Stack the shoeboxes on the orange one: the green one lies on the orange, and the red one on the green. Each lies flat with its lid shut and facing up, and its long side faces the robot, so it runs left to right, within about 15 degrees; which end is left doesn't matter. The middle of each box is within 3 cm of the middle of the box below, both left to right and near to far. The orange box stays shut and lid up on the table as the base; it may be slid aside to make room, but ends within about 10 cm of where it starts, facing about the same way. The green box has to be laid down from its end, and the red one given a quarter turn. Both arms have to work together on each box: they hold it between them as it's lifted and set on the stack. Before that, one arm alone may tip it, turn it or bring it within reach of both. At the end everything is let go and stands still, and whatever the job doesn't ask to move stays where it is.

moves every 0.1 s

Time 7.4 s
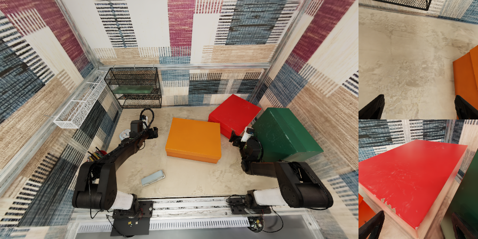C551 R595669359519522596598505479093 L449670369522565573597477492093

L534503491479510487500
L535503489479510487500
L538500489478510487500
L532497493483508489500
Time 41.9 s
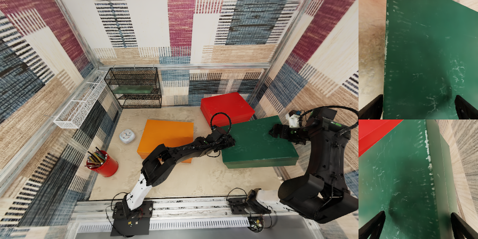C551 R628641335505587549596510474091 L571670340577556531560420495093

R465538499508494536500 L486483497502507494500
R458538499509494538500 L478479497502508494500
R458536499511496538500 L477474496503508494500
R460534500512498538500 L479476494502509495500
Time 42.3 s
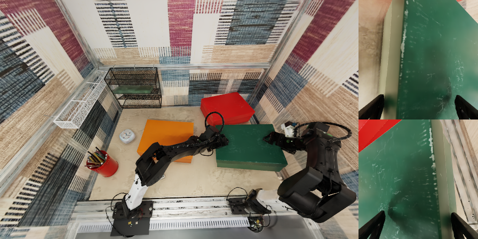C551 R624657332484584551590534472091 L561672341576559528563422495093

R465520502511498531500 L490476491502508494500
R469517504512498529500 L495479488502509494500
R471517505513498529500 L496481487501509494500
R473520503512499529500 L499482486501509494500
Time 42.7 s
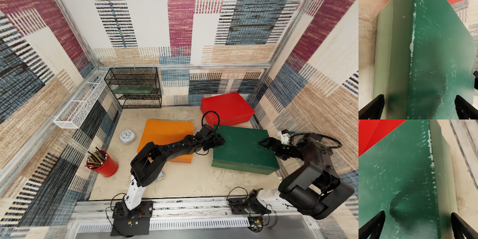C551 R621668331472578556581550471091 L556672341575560527564423493093

R473519502510499528500 L500483488500508495500
R475510503510498523500 L504484488500507495500
R477505503510498521500 L506485487500506494500
R483502502508498516500 L503486492501504495500
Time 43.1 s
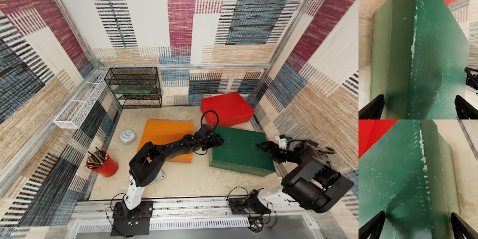C551 R621675331465572559574560471091 L554671341575561525564424492093

R488501501507498512500 L500486495501503496500
R491499501506498508500 L499486498501501496500
R493499500505498506500 L498487499501501496500
R494499500504498505500 L495488500501500497500
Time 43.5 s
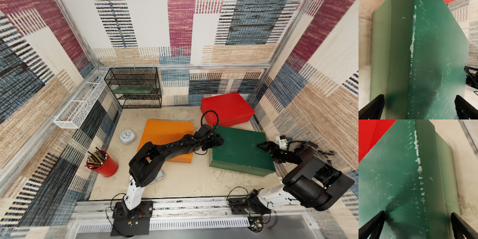C551 R621675332463570561573563472091 L554671341576561525564424492093

R496499500504498504500 L492489501501500497500
R498499500504498504500 L490490502
R500499500504498503500 L489492502
R502499500503498502500 L488496503501499499500
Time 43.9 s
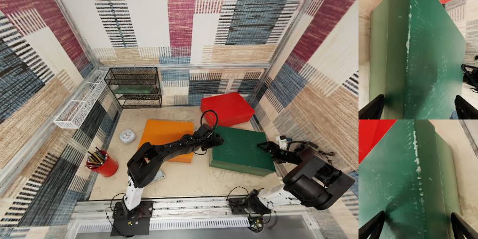C551 R622675332462569562572564473091 L553669340577560524563423491093

R502499499503498502500 L489497503
R501499499503498501500 L492497503
R501498499 L493496502
R501498499 L494495502
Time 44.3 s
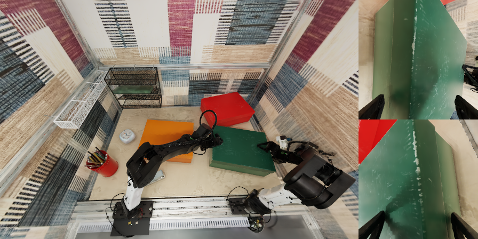C551 R622675332461568562571565474091 L553670340576560524563423492093

R501498499 L494496502
R501498499 L494495502
L495495502
L497496502
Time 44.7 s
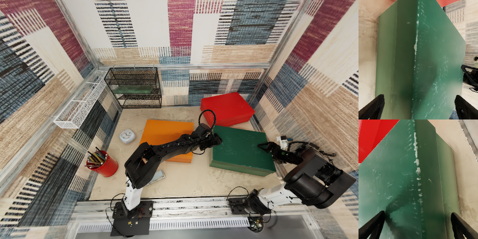C551 R622675332461567563572565475091 L551669341577559525563423491093

R498498500
R498498500
R498499500 L500502499
R498499500
R499499501
R499499501
R504499503500505500500 L504509504500503501500
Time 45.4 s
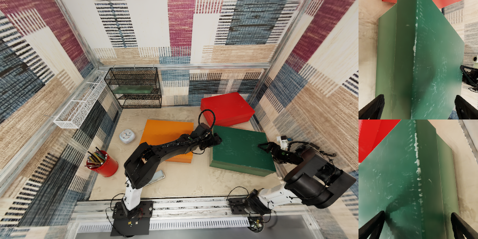C551 R623675332461567563572565476091 L551668341577559525562422491093

R509498505500509499500 L508517508500506501500
R507499505500508500500 L509525508500505501500
R503500503500506500500 L510534507499504502500
R497500502500503499500 L509530502498502502500
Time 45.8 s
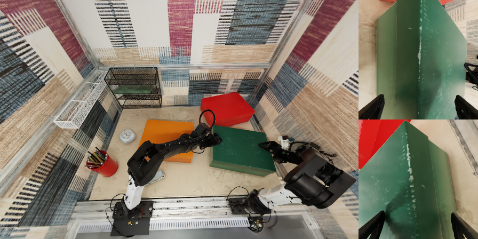C551 R624675333464567565570565472091 L552673343578559523562423488093

R494500501 L510521500
R491499501 L512513499
R490499501500501500500 L513508499500501500500
R488499500500500501500 L513508499500502499500
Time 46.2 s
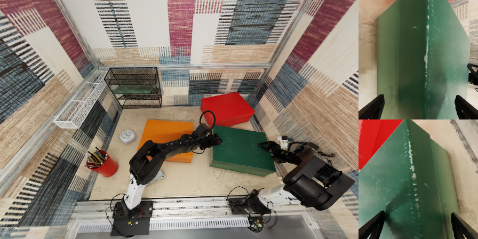C551 R623675333464567565570565471091 L553674343578559523562423488093

R490499500500500502500 L514507496
R487499499500500503500 L516505493499504498500
R483498499500499505500 L518504490499505497500
R479497499500498508500 L522499489500506495500
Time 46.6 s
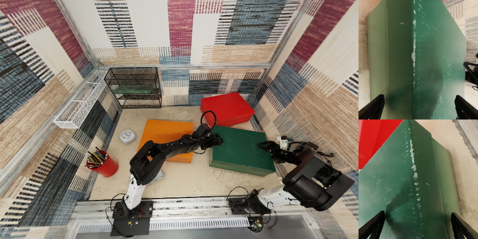C551 R622675333464567565570565471091 L555673342579557522560421486093

R475496499501498510500 L524495487501507494500
R476490500502498509500 L524486488501507493500
R476484501502498509500 L525478489502507492500
R475473502502497509500 L523467489502507492500
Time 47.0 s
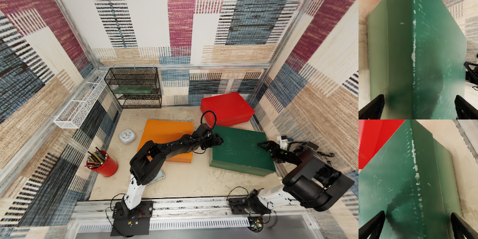C551 R622674333464567565570565471091 L555672342579557521560422486093

R474463503502497509500 L522455489503506491500
R470452504502496510500 L516443489503505491500
R465447503501495511500 L510434489503504491500
R458444503500494512500 L502424489503503491500
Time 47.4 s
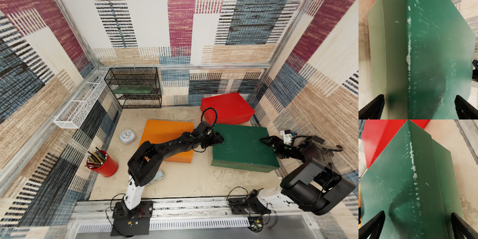C551 R621662336464566566573564475091 L554666342579558521561422487093

R453443503500494513500 L497419491503502491500
R445443502499494513500 L489420494503501491500
R440444502498494513500 L484423495503500492500
R436447501498494513500 L478430495502500492500
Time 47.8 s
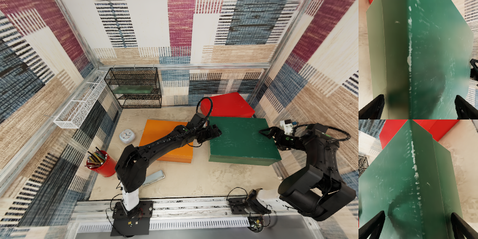C551 R612646340461565565575564481091 L545648343578557525561422489093

R434451500497494513500 L476434495502501492500
R434459498496495513500 L476443495502502493500
R437465498496496513500 L478449494502504493500
R446472497497497512500 L486457491502506492500
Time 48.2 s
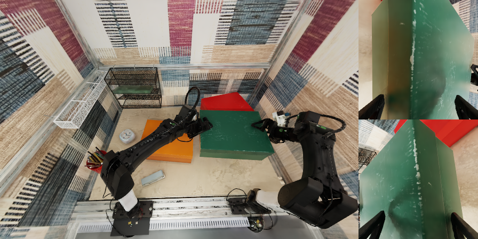C551 R598636343456565562574565485091 L530637345575558531563423493093

R447474497498497511500 L487461490502508492500
R445473499499497509500 L485463490502509491500
R447474500500496508500 L487466490502509491500
R446473502502496508500 L485468489502509491500
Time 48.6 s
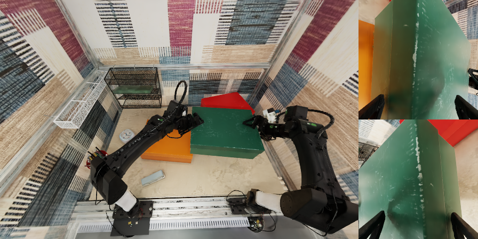C551 R586633344454567558574565483091 L518631348574558535563423495093

R446474503503497508500 L485474487502511492500
R448475503504497508500 L487480485500511492500
R447475505505497508500 L485485486499512492500
R446476506506497508500 L484487486499512492500
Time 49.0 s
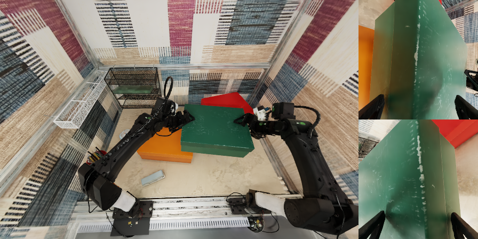C551 R574631346453569556574565483091 L506628350573557537563423495093

R448477507507497507500 L487489486499512493500
R447478508507497508500 L485490486499512493500
R447479509508497508500 L485491485499513492500
R449479510508497508500 L487492485498513492500
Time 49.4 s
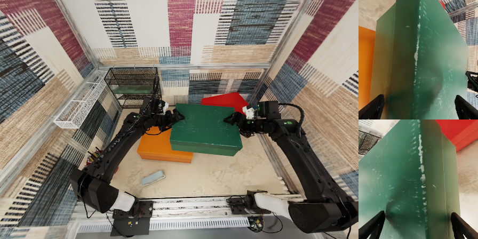C551 R561630347453569555575564484091 L493628352572558538564423495093

R447480511508498509500 L486493485498512492500
R446483514508498509500 L485494485498512492500
R449483514508498509500 L488494484498512492500
R447482515508498509500 L486494485498512491500
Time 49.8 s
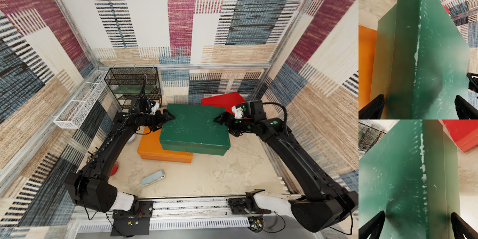C551 R548632348452570554576564485091 L481630353572558538564423496093

R446480516508499510500 L485494485497512491500
R450477515509499510500 L489494485497512491500
R448473516511499511500 L488494487497511491500
R447472517511500511500 L487493489497511490500
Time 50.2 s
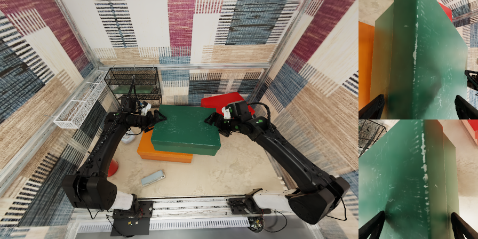C551 R537635350452571552576563484091 L470631353572559538564424496093

R451470516511499511500 L492493491497510490500
R448471516511499511500 L489495493497510490500
R446472516511499511500 L488497494497510490500
R449472514511499512500 L492495494496509489500
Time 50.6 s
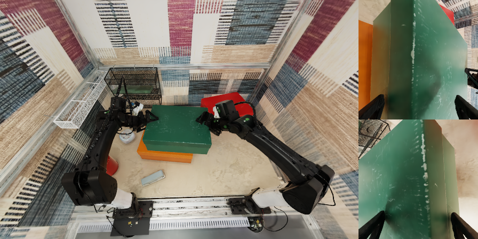C551 R526636353452571552577563485091 L459632354571559538565424496093

R446474514511499512500 L489498495496508489500
R445476513510499512500 L488500494496508488500
R448474513510499512500 L492499494496507488500
R448480512510499513500 L492505495496507488500
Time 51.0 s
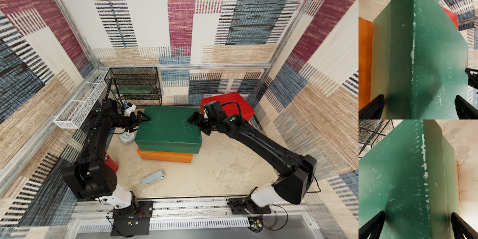C551 R515639355453571552577562486091 L448635355571560538565424497093

R449484512510499514500 L494509495497507488500
R455489510510499513500 L498513496496506488500
R460493509509499513500 L503516495496505488500
R470493506508499512500 L512516494495506488500
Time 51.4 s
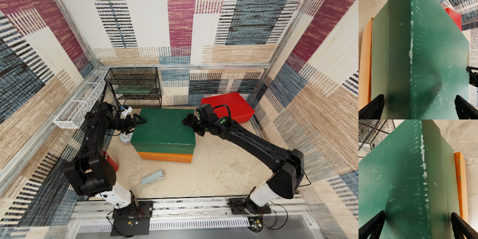C551 R509644356453571553577562486091 L442641355571560537566425497093

R474494505507499511500 L516515494494505488500
R478493504506499510500 L514509497495504489500
R481495503505500508500 L512509497494503491500
R487497503504501506500 L508509497493502492500
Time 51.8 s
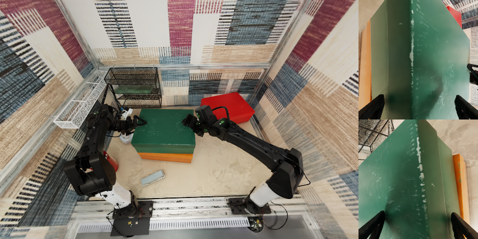C551 R509645358453569555576563486091 L441643356572559537565424495093

R492499504503502504500 L506510498493501494500
R495501504502503503500 L504511498493501495500
R495501504502503503500 L503511498493501495500
R498501504502503502500 L501511499493500495500
R501501504502504502500 L500510499493500496500
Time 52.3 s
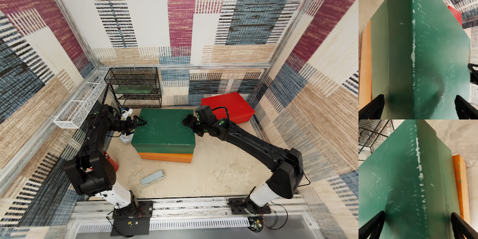C551 R509645358453569555576563485091 L441643356572559537565424495093

R503501504502504502500 L498508499494500496500
R506501504502504501500 L496507499494500496500
R509501504501505500500 L494506499494500497500
R508500503501504500500 L497505499494500497500
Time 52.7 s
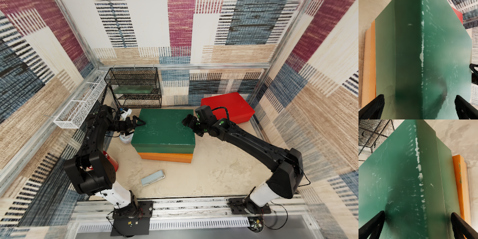C551 R509645358453569555576563485091 L440644356571559537565424495093

R508500503501504500500 L499504499495500497500
R508500502501504500500 L501505499494501497500
R507501502501504500500 L501505499494500496500
R507500502501504500500 L501505499494500496500
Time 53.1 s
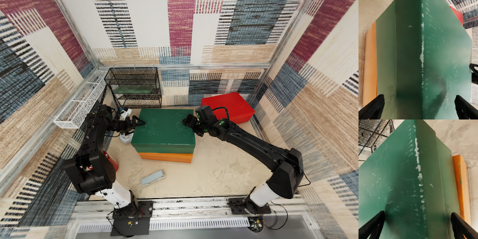C551 R509646358453569556576564485091 L439644356572559537565424495093

R507500502501504500500 L501505498494500496500
R507500502501504500500 L502504499495500497500
R506500502501503499500 L502501499497500497500
R504500502 L502499499
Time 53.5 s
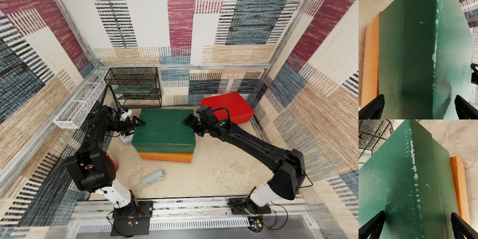C551 R510646358454568557575564484091 L439646356573560534564423499093

R502500501 L502498499
hold
hold
hold
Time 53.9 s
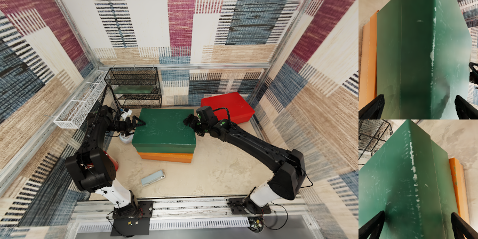C551 R511645359455568558575564484091 L440645356573559534563422499093

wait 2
R507490502 L493489499
R515480503500501500500 L487477498
R527482512499506501500 L483471498500498504500
R532484519499510502500 L485473496499497507500
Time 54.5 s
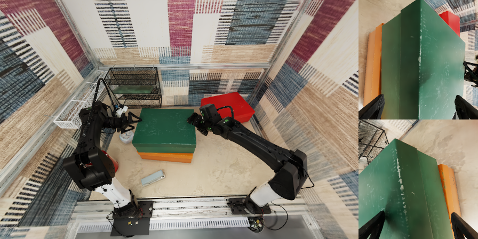C551 R518645361461571559576561477091 L435637357572559538564423498093

R529485521500511503500 L488479493496497509500
R527487522501512504500 L489486493495495512500
R527490523501513505500 L487491494494493513500
R528492525501514505500 L486495495493492514500
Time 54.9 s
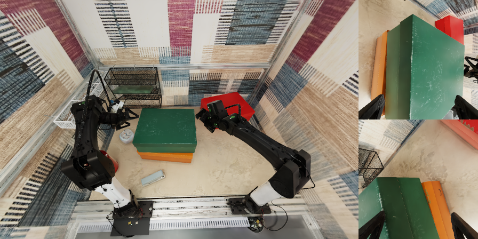C551 R531645368471572563571560464091 L432630357565565540571429501093

R516492519501509505500 L490497495495494512500
R515494520501509505500 L493500496496496509500
R516497522501510505500 L496505496496497505500
R521500527500512505500 L497504496497498504500
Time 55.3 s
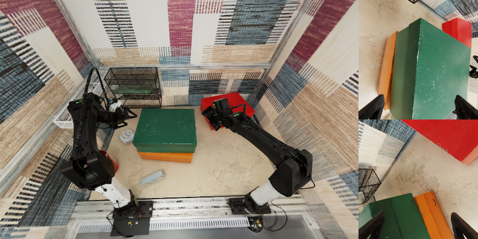C551 R541646372479573566564560453091 L430629356559570541575434505093

R514499523501509504500 L498503497498498503500
R514499523501509504500 L499503497498499503500
R516499524501509505500 L499502498499499503500
R522501528501511505500 L500501498
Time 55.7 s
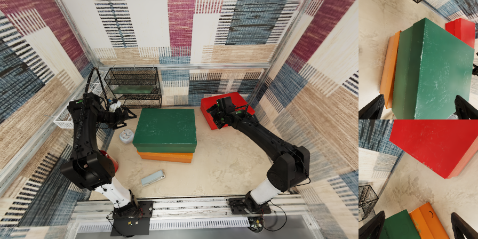C551 R550649378488574566557560444091 L429630356557572540576436507093

R517500524501509504500 L502500498
R517501523502509504500 L502499498
R518501523502510504500 L502497499
R523503527502512505500 L500497500
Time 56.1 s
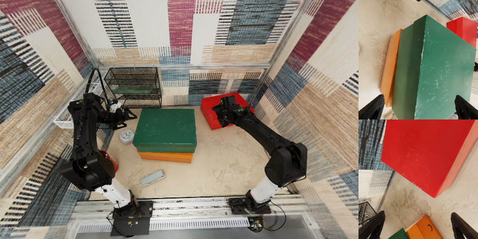C551 R560652382497575566549558435091 L430630355556572540577436508093

R517500525502509505500 L500498501
R518501524503509505500
R519502525503510504500
R522503526503511504500
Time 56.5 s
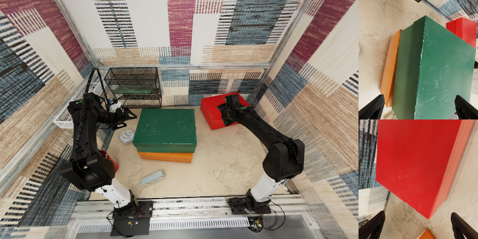C551 R570655387505577564539558428091 L430630355556572541577436507093

R517502525503509504500
R515501523503508504500
R510499521504506504500
R508499520504505504500
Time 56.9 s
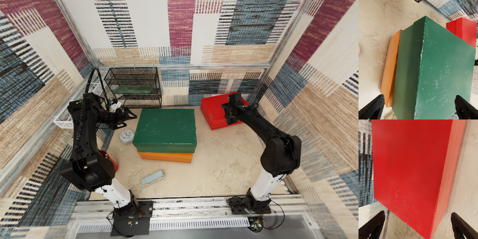C551 R578658390512577563530557424091 L429630355556572541577437507093

R507500518504504504500
R505499518504503503500
R502497518504502503500
R500496519505501503500
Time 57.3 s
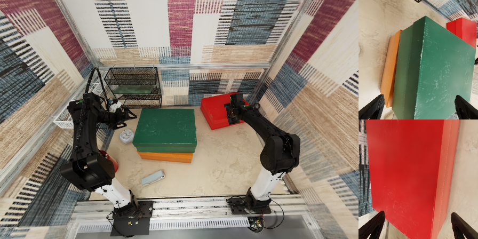C551 R583659392515578561525557422091 L429630355556572541577437507093

R499496518504501503500
R499497517504501503500
R499498517504501503500
R497498514504500503500
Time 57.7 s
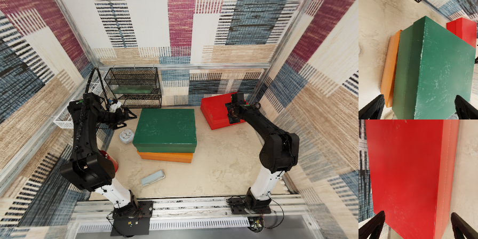C551 R585660393516578561522557421091 L429630355556572541577437507093

R495497514504499503500
R493496514504499502500
R492496514504498502500
R492495513504498502500
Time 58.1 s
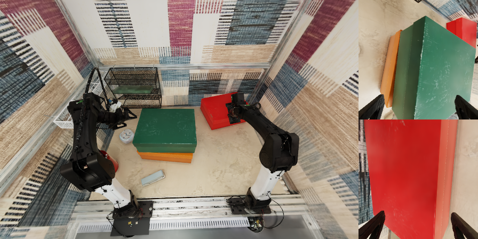C551 R586660393517578561521557421091 L429630355556572541577437507093

R491495513504498503500
R492495511504498503500
R493497508503498502500
R494498504502498502500
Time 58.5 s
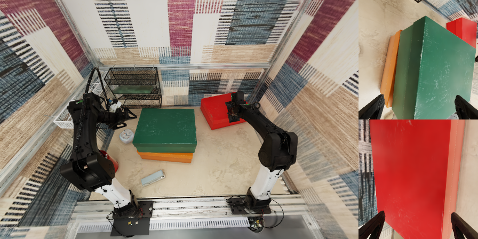C551 R585659396516576563521560423091 L430630355556572541577437507093

R496499502
R497500501
R498500500
hold
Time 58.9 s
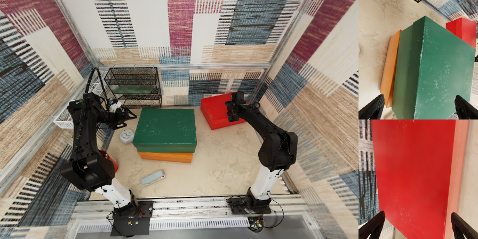C551 R584659397515575564521561423091 L430630355556572541577436507093

hold
hold
R502501500498493501500
R504502500496486503500
R505504499494479504500
